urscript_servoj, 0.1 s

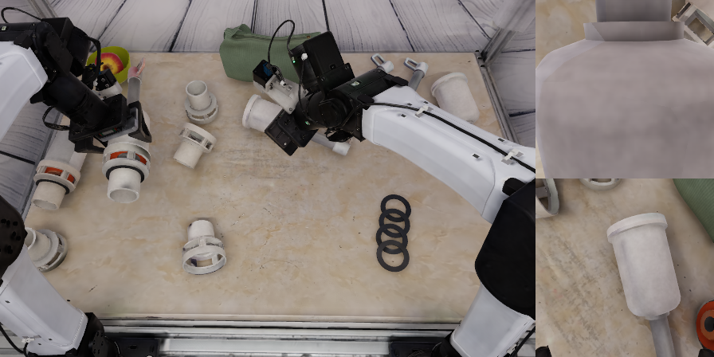R joints 33 109 90 -35 -2 -22, 420 -26 157, 48 36 -80, 77 -60 19, 85. L joints 3 109 98 -77 15 -8, 368 282 151, 5 -25 -97, 18 -95 26, 72. Camera 5 1 695, 47 2 -88, 1 -100 -1
servoj([0.5847, 1.9100, 1.5746, -0.6023, -0.0399, -0.3901]) # right
rq_move(2) # right
servoj([0.0530, 1.8981, 1.7071, -1.3460, 0.2590, -0.1437]) # left
rq_move(41) # left

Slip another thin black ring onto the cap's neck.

servoj([0.5373, 2.2323, 1.9917, -0.9990, -0.0025, -0.7110]) # right
rq_move(0) # right
servoj([0.1427, 1.8612, 1.5431, -1.1926, 0.0259, 0.1274]) # left
rq_move(94) # left
